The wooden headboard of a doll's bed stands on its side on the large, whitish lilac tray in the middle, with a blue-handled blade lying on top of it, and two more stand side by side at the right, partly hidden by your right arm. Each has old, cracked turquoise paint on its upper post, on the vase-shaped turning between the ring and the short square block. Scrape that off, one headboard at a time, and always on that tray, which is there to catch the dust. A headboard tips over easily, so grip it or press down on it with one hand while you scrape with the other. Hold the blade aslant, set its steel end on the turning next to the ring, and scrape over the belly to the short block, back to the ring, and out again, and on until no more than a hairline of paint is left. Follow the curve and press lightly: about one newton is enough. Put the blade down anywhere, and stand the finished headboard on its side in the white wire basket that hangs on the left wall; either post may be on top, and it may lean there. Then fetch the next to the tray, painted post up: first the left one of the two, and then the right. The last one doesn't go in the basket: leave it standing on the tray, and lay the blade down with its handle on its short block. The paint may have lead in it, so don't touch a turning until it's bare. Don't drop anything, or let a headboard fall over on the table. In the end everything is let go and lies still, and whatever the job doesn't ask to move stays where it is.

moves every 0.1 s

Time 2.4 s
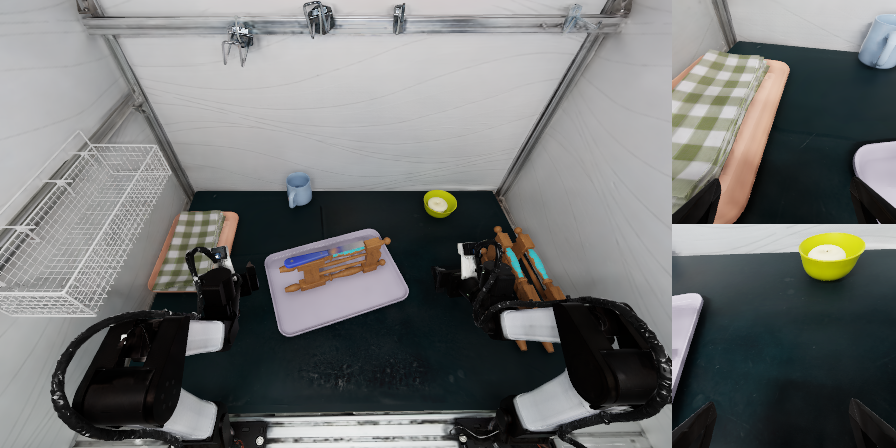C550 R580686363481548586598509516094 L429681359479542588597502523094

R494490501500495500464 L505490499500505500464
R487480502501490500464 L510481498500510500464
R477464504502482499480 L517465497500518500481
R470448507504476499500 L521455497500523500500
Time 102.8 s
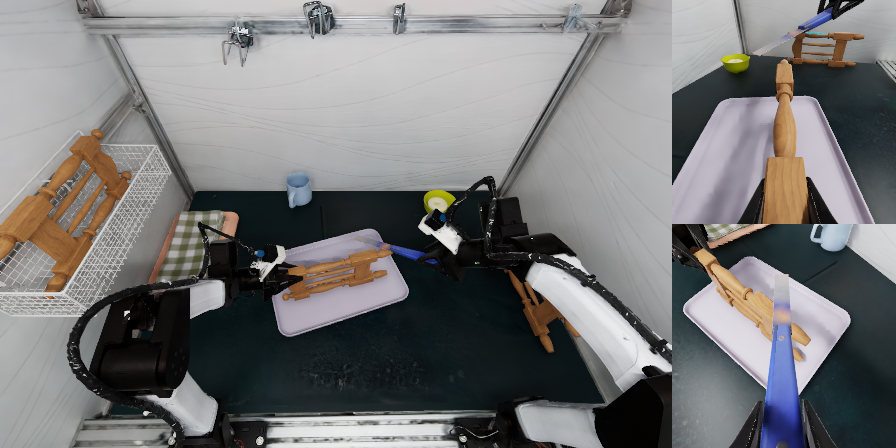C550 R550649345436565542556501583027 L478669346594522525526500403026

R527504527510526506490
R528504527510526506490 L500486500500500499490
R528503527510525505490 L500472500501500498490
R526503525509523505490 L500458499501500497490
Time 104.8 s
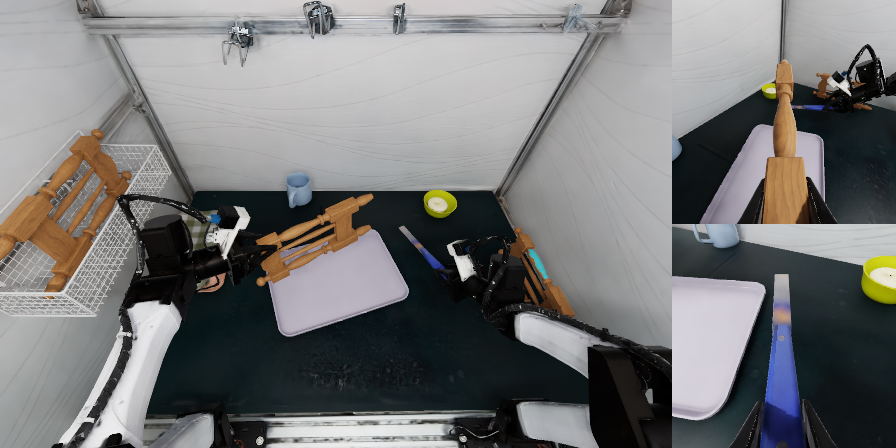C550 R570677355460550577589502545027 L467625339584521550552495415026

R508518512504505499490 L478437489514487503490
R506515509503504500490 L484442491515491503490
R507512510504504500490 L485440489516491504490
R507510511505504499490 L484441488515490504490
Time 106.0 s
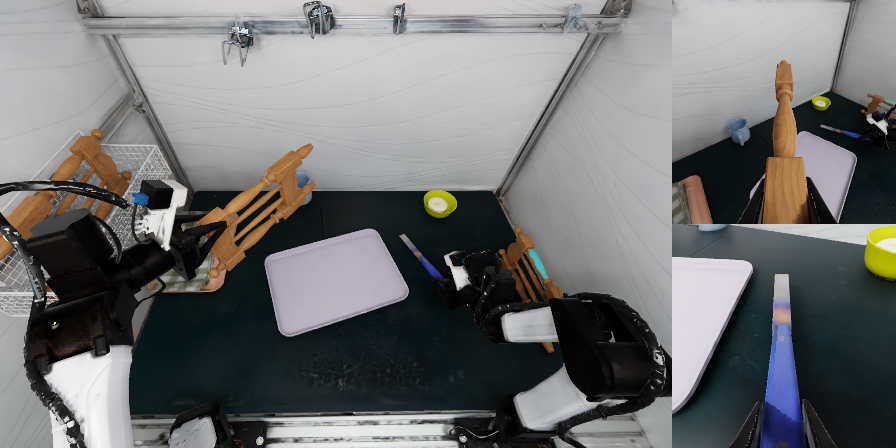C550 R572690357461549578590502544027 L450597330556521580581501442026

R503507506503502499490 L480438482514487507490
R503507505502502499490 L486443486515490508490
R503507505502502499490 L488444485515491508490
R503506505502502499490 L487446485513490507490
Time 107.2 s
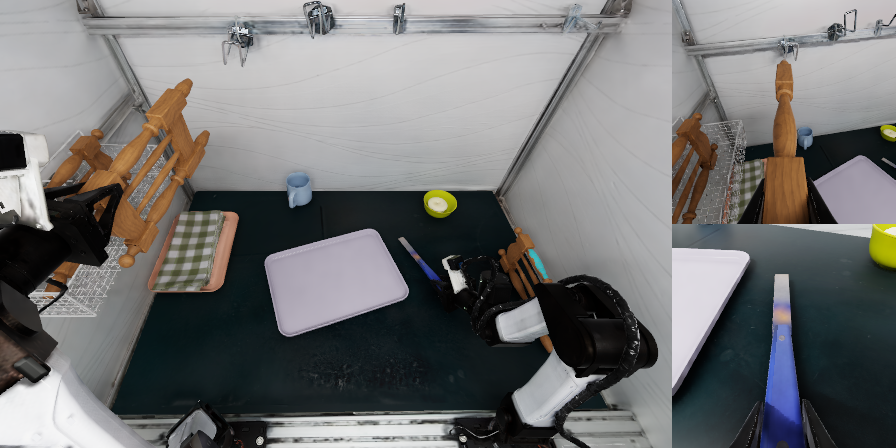C550 R572695357461548578590502544027 L426566318510516598599508488026

R503506504 L475463485509496511490
R503506503 L476470487508499512490
R503506503 L480476488507502512490
R503505503 L490477491506504513490
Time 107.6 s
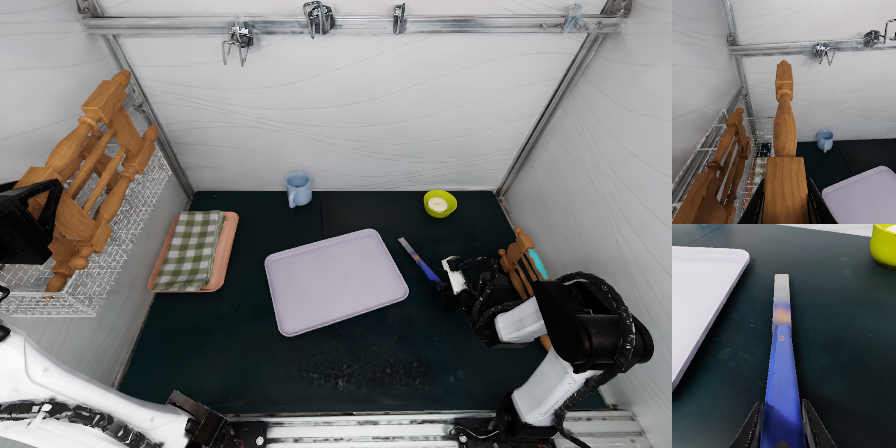C550 R572696357461548578590502544027 L411563316499515599600505500026

R503504504 L496478493507505515490
R503504504 L500480494506505515490
R503505503 L503478493507505516490
R504505503 L502478495506505515490
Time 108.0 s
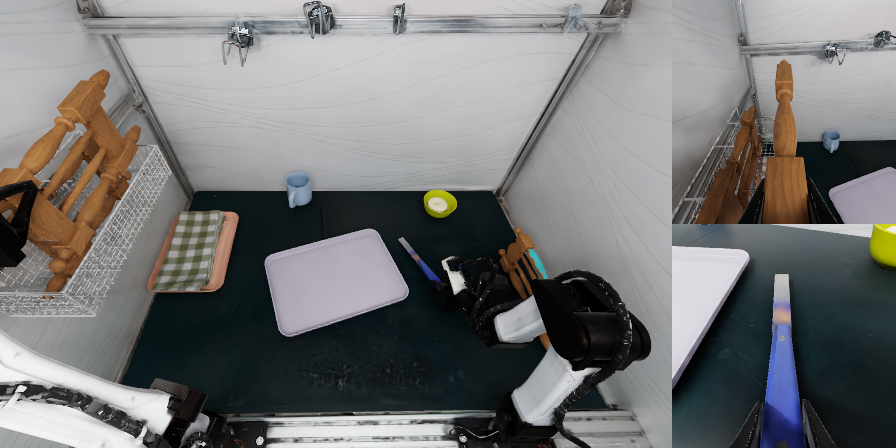C550 R572697357461548579590502544027 L405562314497515599600505502026

R503504503 L502480496506505514490
R503501503 L503481497505505514490
R503500503 L505481496505505514490
R503501502 L505480496506505515490
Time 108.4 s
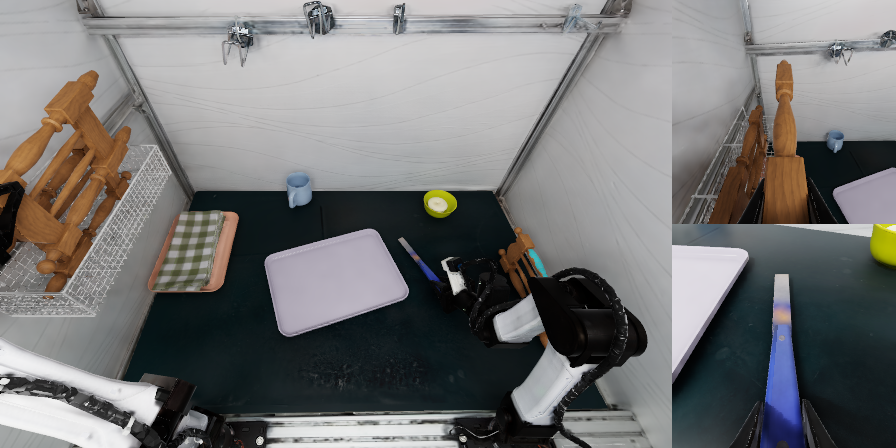C550 R572697358461547579590501544027 L402562314496515599600505503026

R503502502 L505480496506505514490
R503501501 L507481497505505514490
R502501501 L509480498505506514490
L510481499505506514490
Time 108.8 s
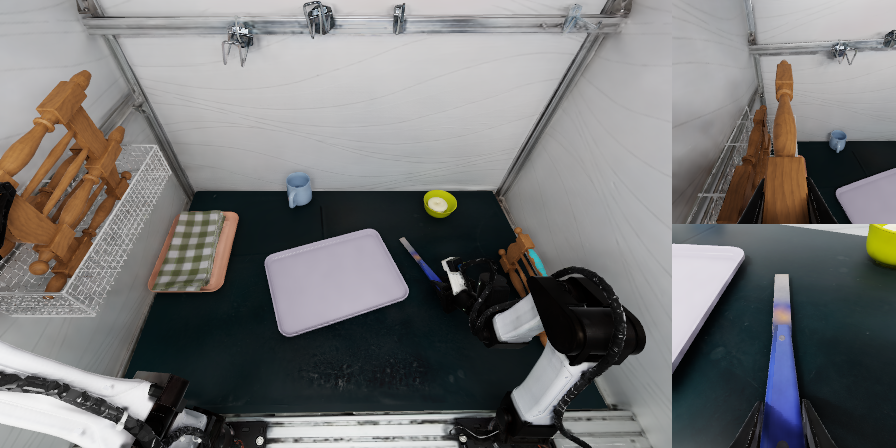C550 R573697358462548580590501543027 L400562313495515599600506504026

L512481498505506514490
L513481498506506514490
L513481498506506514490
L512483499505505512490
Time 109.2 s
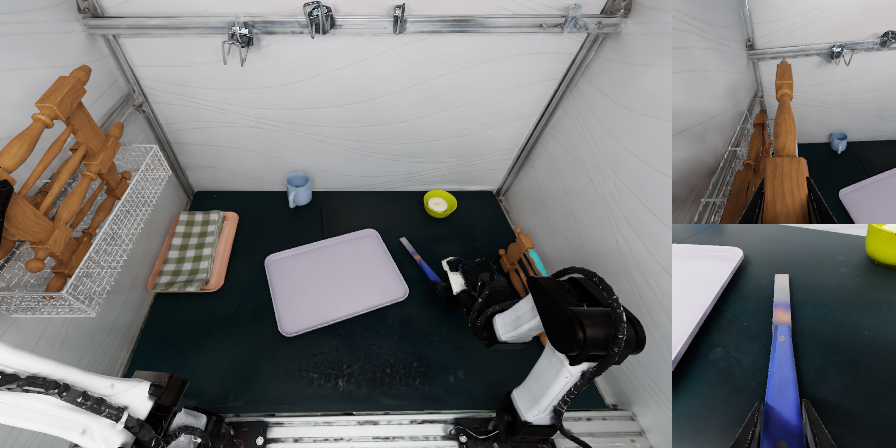C550 R573697358463548580591500542027 L401560313497513599599510502026

L510487499504504510490
L506491499502502507490
L503495500501501504490
hold
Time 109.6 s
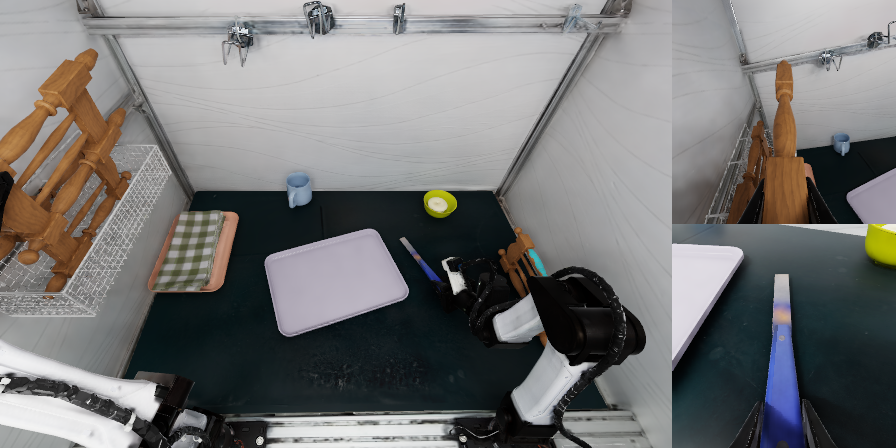C550 R573697358463548580591500542027 L404557313500509600598519499026

L496502501
L495503501
L496503501
L496503501
L496503500
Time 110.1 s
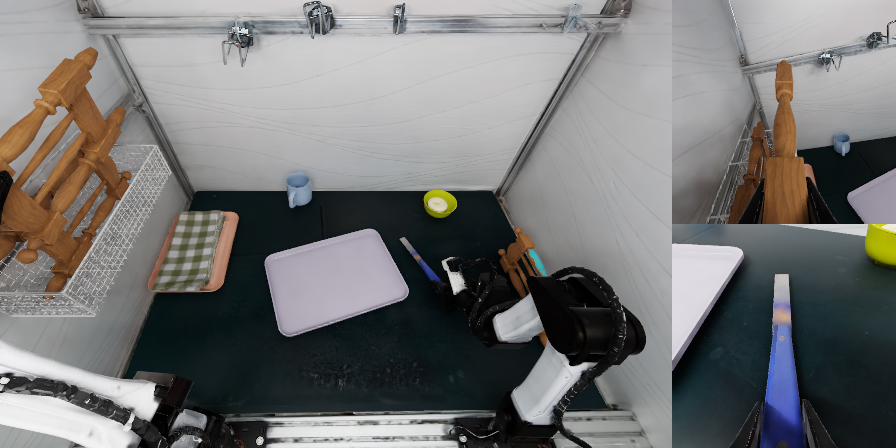C550 R573697358463548580591500542027 L404557313500509600598519498026

L497503500
L498502500
hold
hold
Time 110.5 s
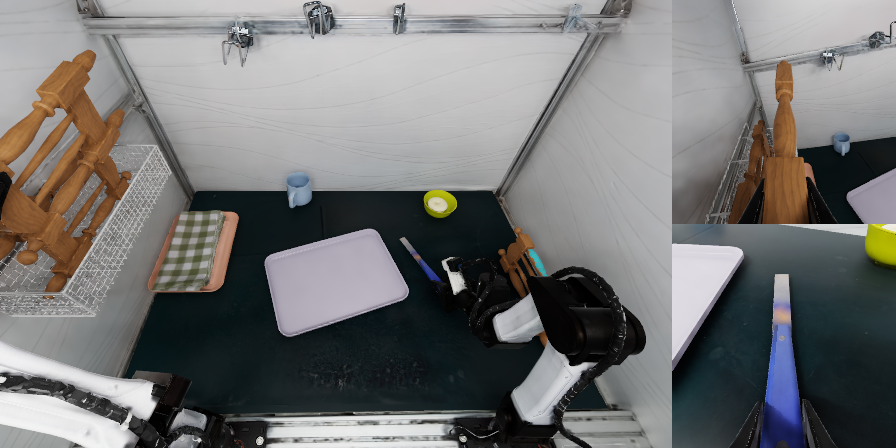C550 R573697358463548580591500542027 L403558313499510600598518499026

hold
hold
hold
hold
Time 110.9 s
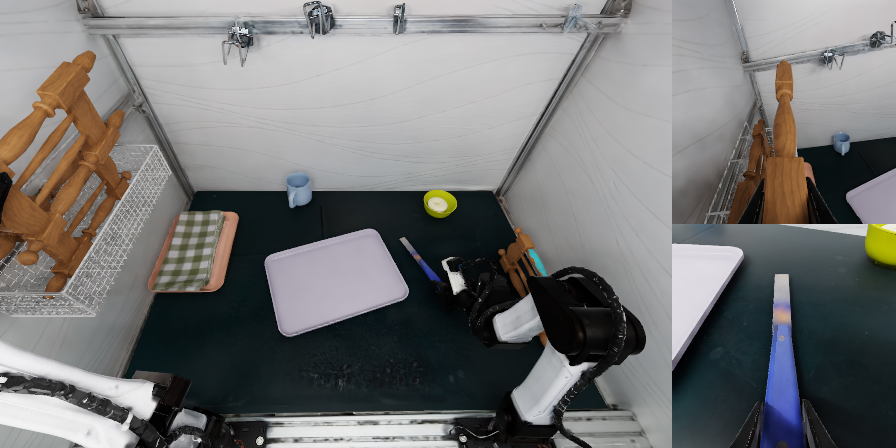C550 R573697358463548580591500542027 L403558313499510599598517499026

R500500500500500500533 L498505501499500499490
R500500500500500500533 L495510503498500497490
R499500500500500500522 L492517504497500495490
L488523505496499494490
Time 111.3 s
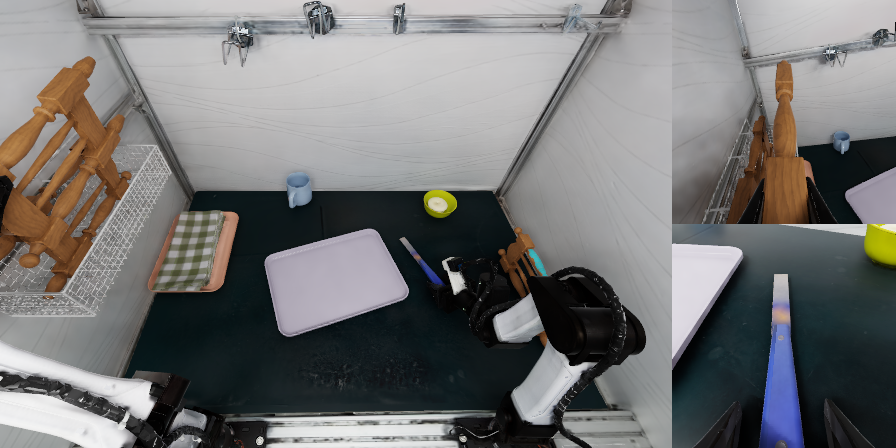C550 R573697358463548580591500542058 L401560313499512599599514500026

R502485499 L488527507495500493490
R504471497499501500500 L491527507494500494490
R506457496 L495523505496500496490
R506450496 L497521503497500497490
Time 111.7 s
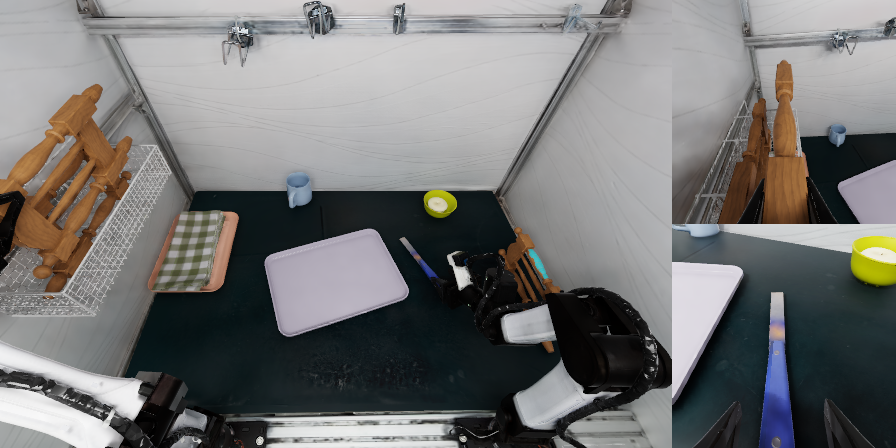C550 R575687359464545582591499541058 L397569315499518598600505500026

R506457493496501500500 L498519503497500498490
R503479489493500500500 L501509502
R503482486491500500500 L503506502500502502490
R504478486491500500500 L504507501
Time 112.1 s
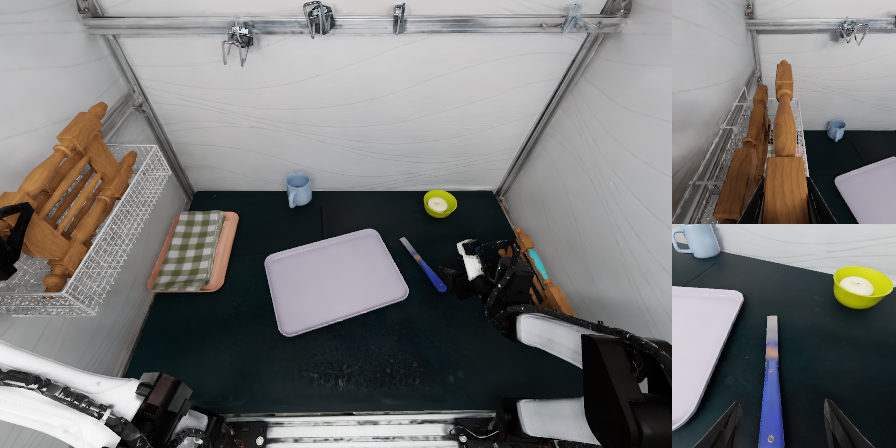C550 R577676358466546582592499539058 L395574316499521598600501501026

R506465487493500500500 L504510502501502501490
R504468491496500500500 L504506502
R508473486495500501500 L503505502501502503490
R513479480492501501500 L503505502501502503490
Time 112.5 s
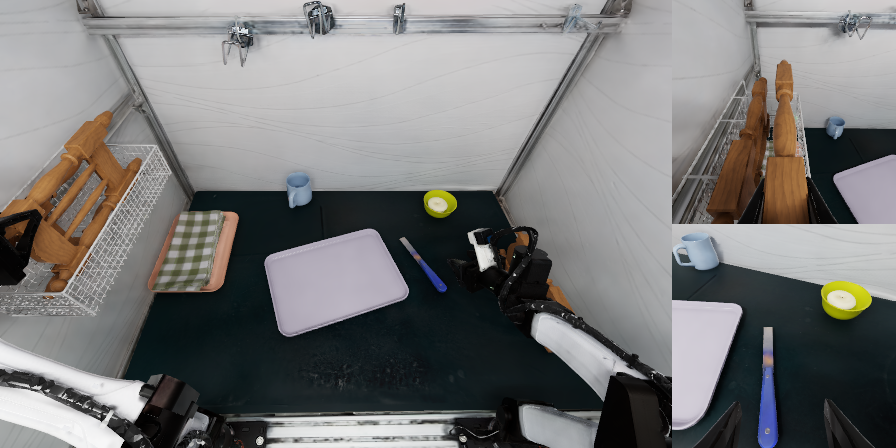C550 R581665356468547582593499536058 L395578316499522597600500501026

R518473477492502500500 L503509502
R511473482496501500500 L504506501
R514480478495501500500 L504505501501502502490
R520491473493502500500 L504504501501502503490
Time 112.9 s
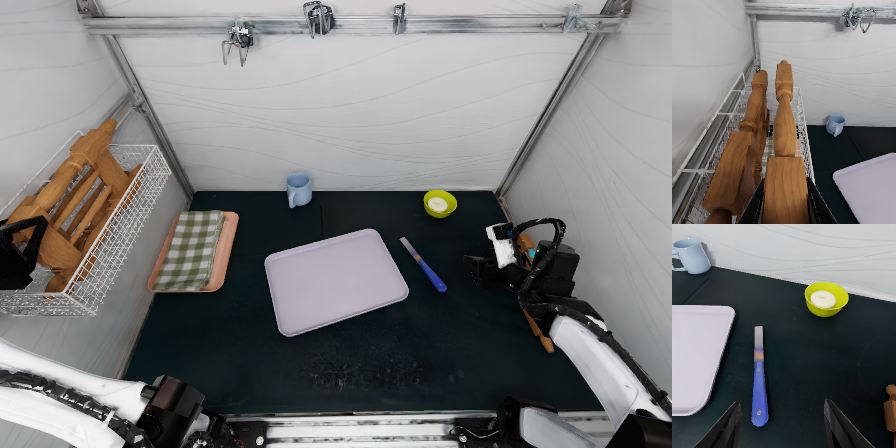C550 R588657352473549583595500531058 L394581317499523597600498501026

R528490470492504500500 L504506501501502502490
R518488476495501500500 L504505501501502502490
R516490475496500500500 L505503501502502503490
R519497473495500500500 L505502501502502503490
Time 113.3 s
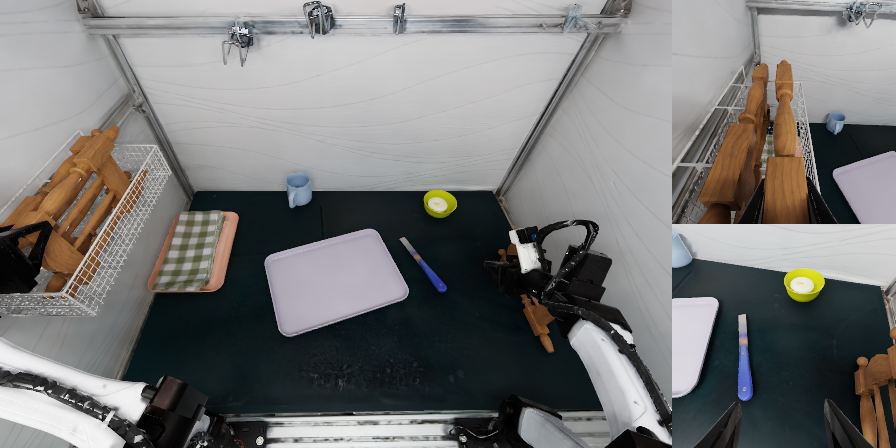C550 R598655346480554582597500524058 L394584317499524597600497501026

R527499469495502500500 L506502501502502503490
R517496475497501500500 L506500501502502503490
R514495476497499500500 L505500501502502503490
R516494475497500500500 L505501501502502503490
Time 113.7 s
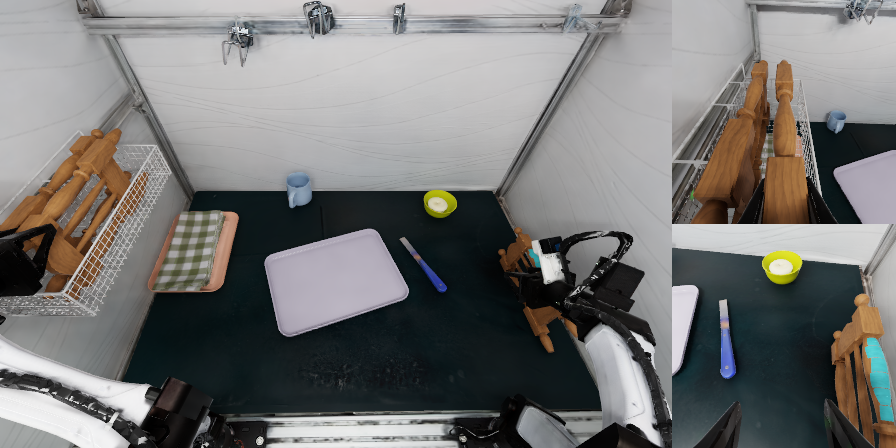C550 R609656339486558580599501517058 L394586317499524597600498502026

R524494472497501500500 L505502501502502503490
R516496477 L506501501502502503490
R513499478497499501500 L505501501503503503490
R515500477496499501500 L506501501503503503490
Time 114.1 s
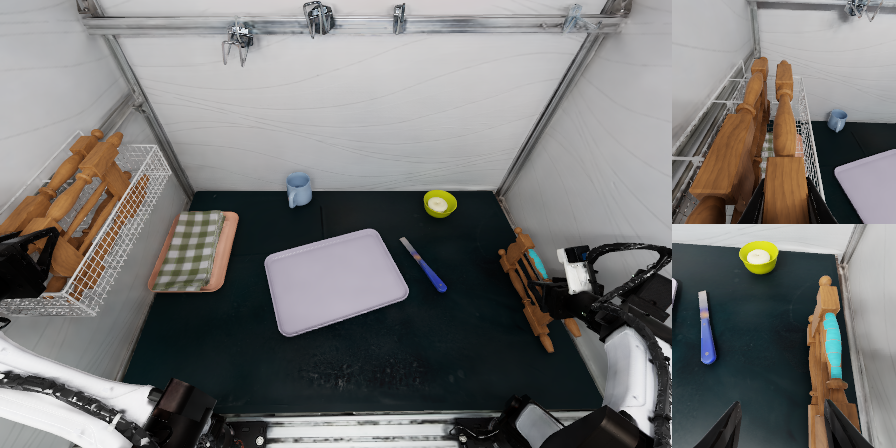C550 R619656332492560579599499510058 L394587317499524597600498502026

R519499476496501501500 L506501501503503503490
R515497479 L506501501502502502490
R507498483498498502500 L505501501502502501490
R503498486499498502500 L504502501502502501490
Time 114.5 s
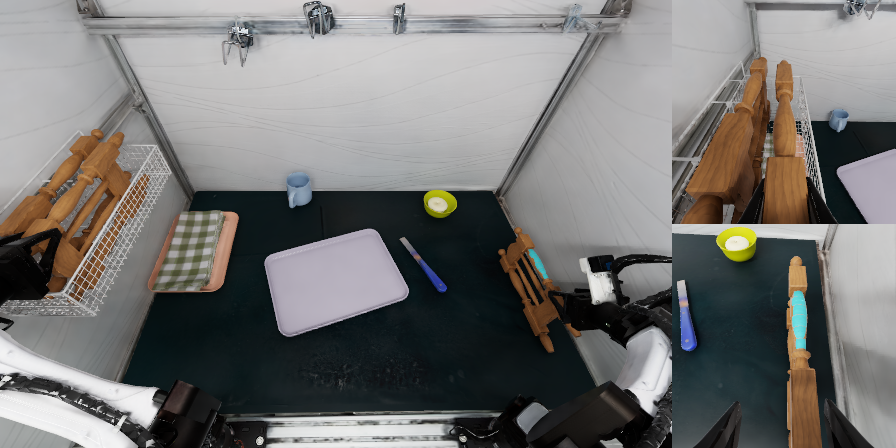C550 R628656326498563577600498505058 L394588317498524597600500501026

R503497488499498502500 L504502501502502500490
R501496490499498502500 L504502501
R500495492500498503500 L504502501
R498495493500498503500 L504503501
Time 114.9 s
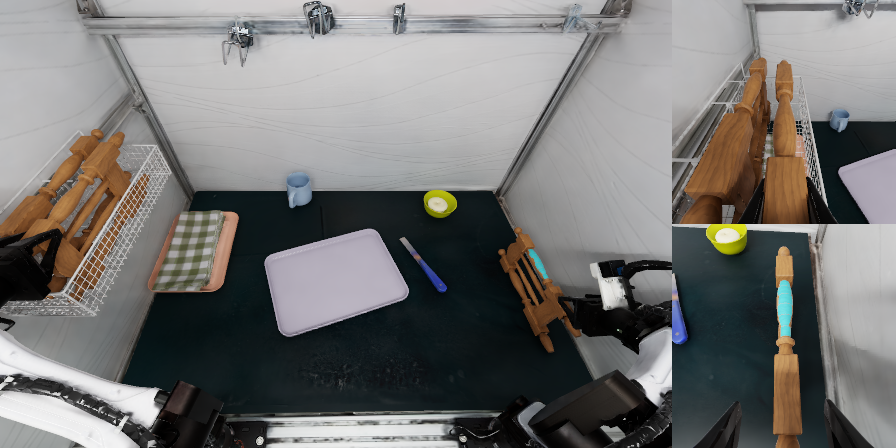C550 R633657323499565576600497503058 L394588317499523597600502501026

R497496493500498503500 L504503501
R496496494500498503500 L504503501
R497495494501498503500 L504503501
R496495496501498503500 L504503501
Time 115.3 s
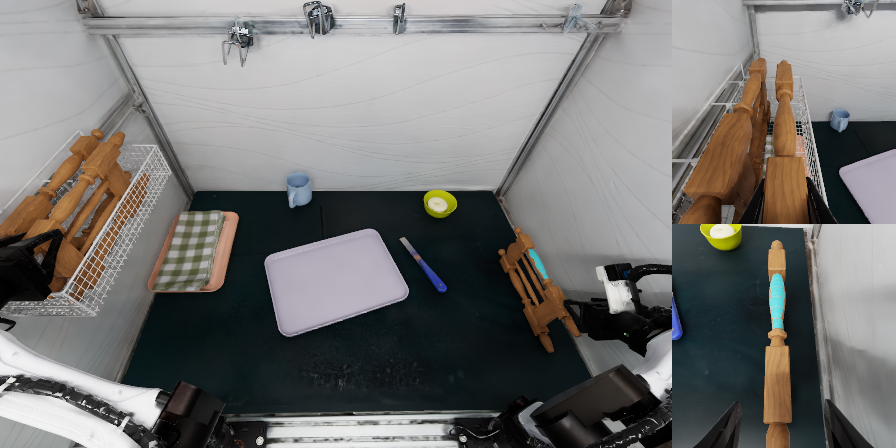C550 R635657321501566575600497502058 L395588317499523597600502501026

R493495498501498503500 L504503501
R491495499501498503500 L504503501
R490494499501498504500 L504503501
R490494500501498504500 L503502501
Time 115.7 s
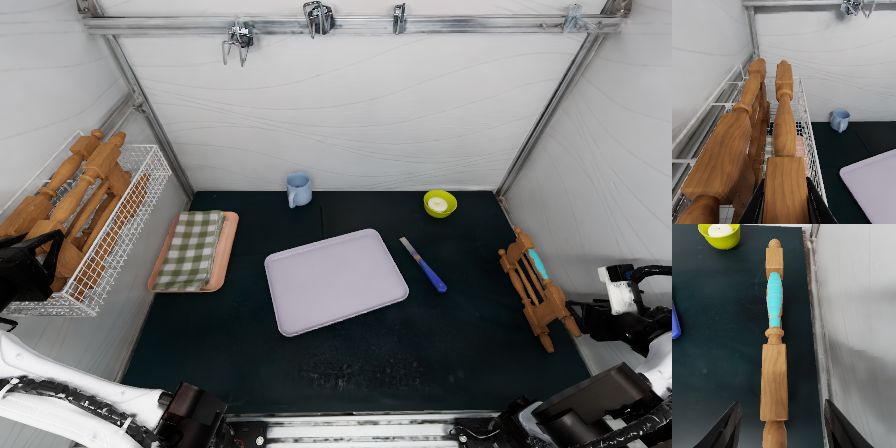C550 R635657321500566575600497502058 L395589317499522598600503501026

R490494500502498504500 L503502501
R492495500502498503500 L502502500
R493497500 L502501500
R496497500 L502501500
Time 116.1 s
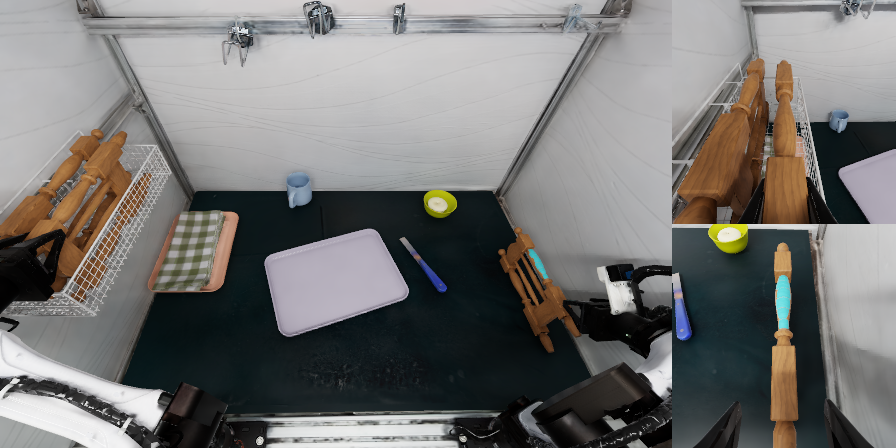C550 R633656321497565576600500504058 L395589317499522598600502500026

R498498500 L502501500
R500498500
R501498500
hold
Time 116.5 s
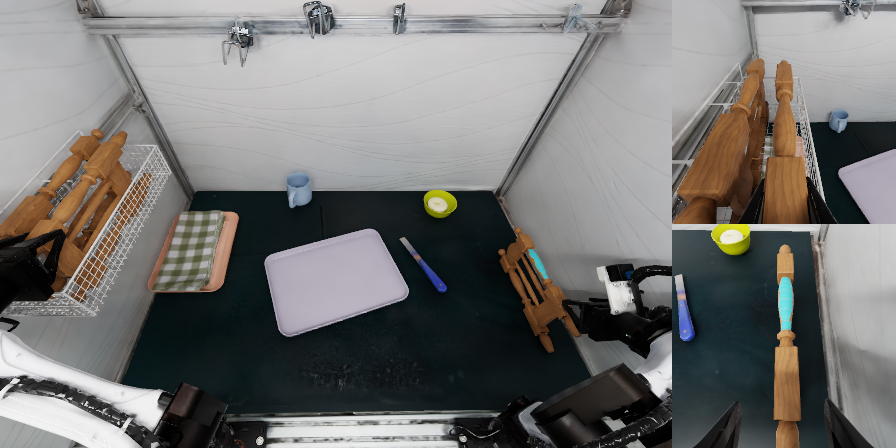C550 R633656321496565576600501504058 L395589317500522598600502500026

hold
hold
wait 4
R501507503 L500501500499500499514
R501514506 L500501500499500500513
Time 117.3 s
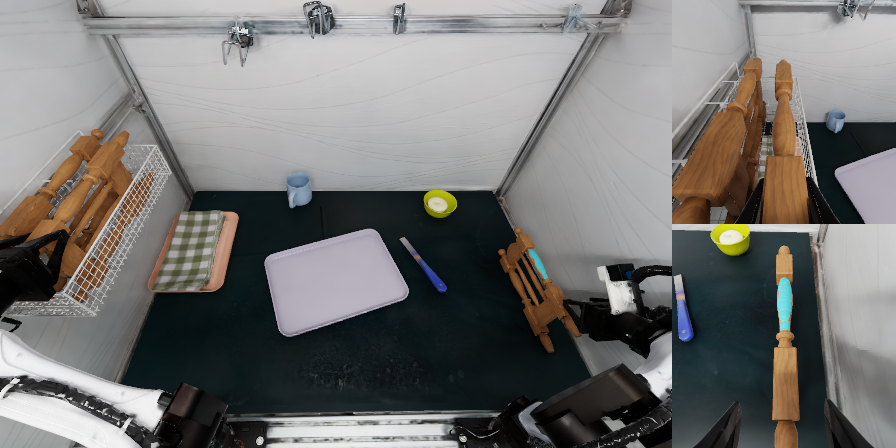C550 R633655321497564577600499504058 L396589317501522598600499499033

R501521509 L499500500500500501509
R499529510 L495498499500499504500
R499531510498501502500 L495489498501499506500
R502530509497502502500 L496482497502499507500
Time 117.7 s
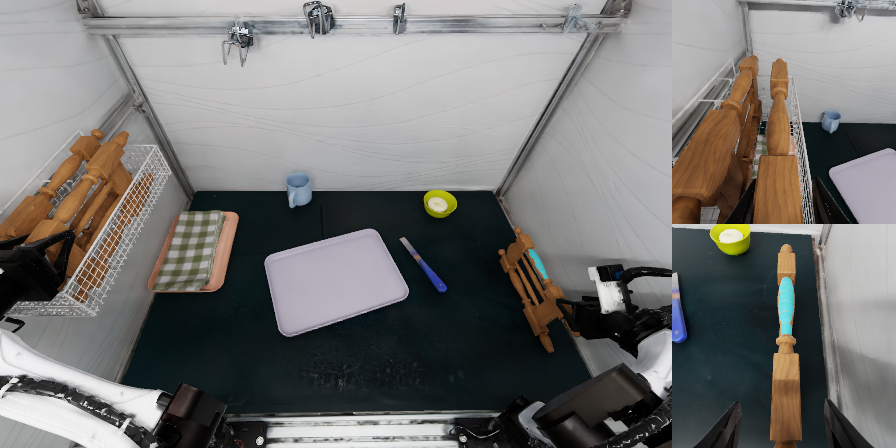C550 R633660324497563578600498506058 L397589317502522598600497498038

R504527507497503502500 L497479497503499508500
R504524505497503502500 L499480497503499507500
R502522503497503502500 L498484497502499506500
R501521502497503502500 L498484497502499506500
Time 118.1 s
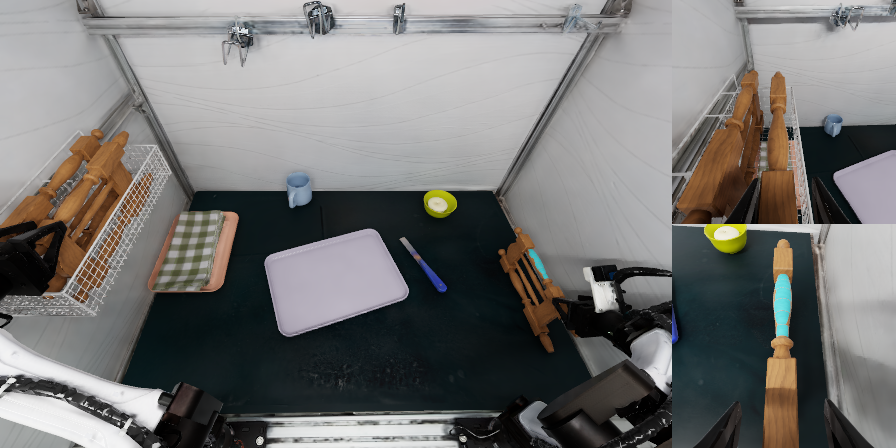C550 R634663326498562578600497505058 L398583317502520598600503498038

R500521501496503502500 L497486497502499505500
R500520501496502503500 L496489497502499504500
R500520501496502503500 L496489497502499504500
R500521501496502503500 L496489497501499503500
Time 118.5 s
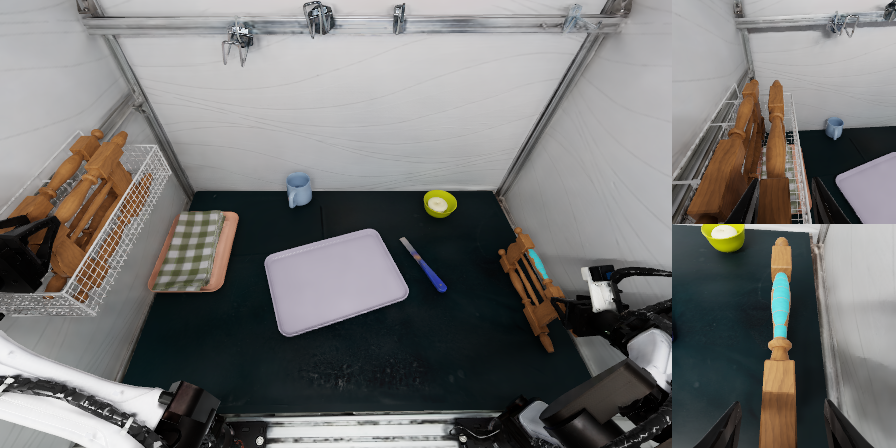C550 R634665327498562578600497505058 L398580316502518598600505497038

R499520500496502503500 L496491498501498503500
R499518499496502503500 L496495498500498503500
R499517498495502503500 L496498498500498502500
R498517498495502503500 L496498498500498503500
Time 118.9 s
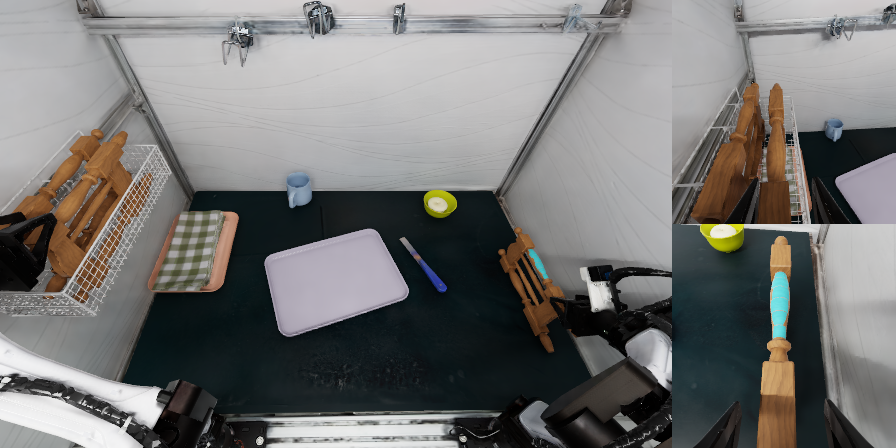C550 R634665328498562579600496505058 L398578316502517599600505497038

R498517498495502503500 L496498498500498503500
R498516497496502503500 L496498498500498503500
R499514497496502503500 L496498499500498503500
R499509498498502502500 L497498499500499503500
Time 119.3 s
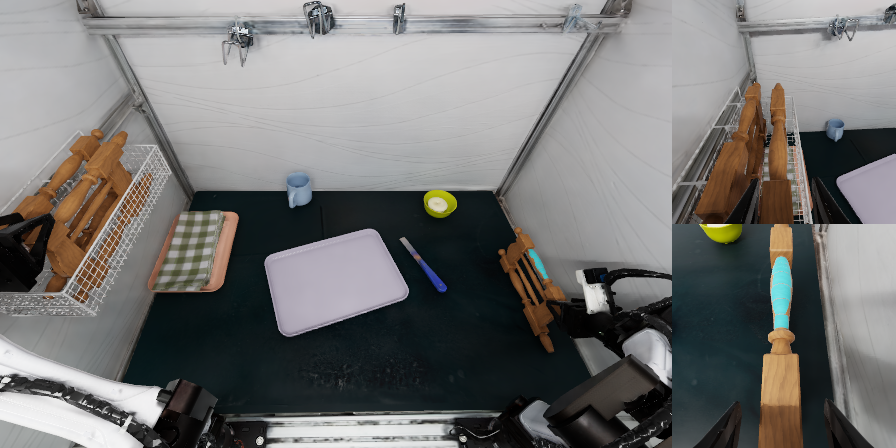C550 R634669327498564576600499504058 L398578316501517599600506498038

R500503500 L497498500
L498499500
L498500500
L498501500
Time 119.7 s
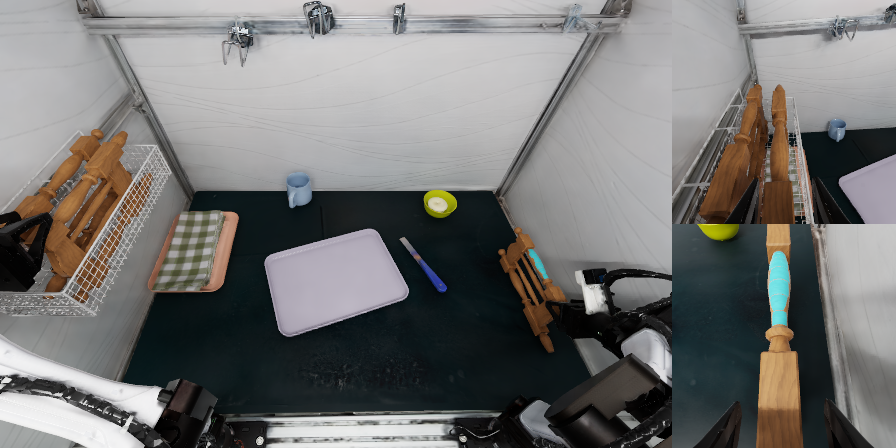C550 R634670327498565576600500503058 L397578315501517599600507498038

L498501500
L498501500
L498501500
hold
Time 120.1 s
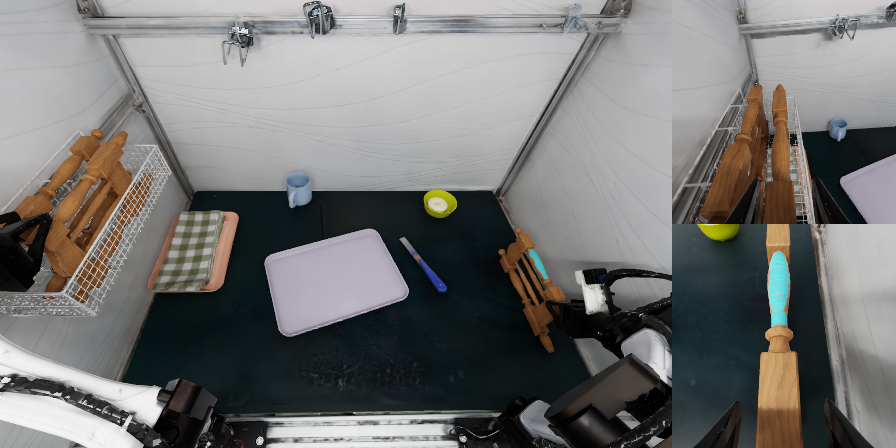C550 R634670327498565576600500503058 L397578316500517599600508498038

hold
hold
hold
hold
R500499500500500500460 L508500501500501500520
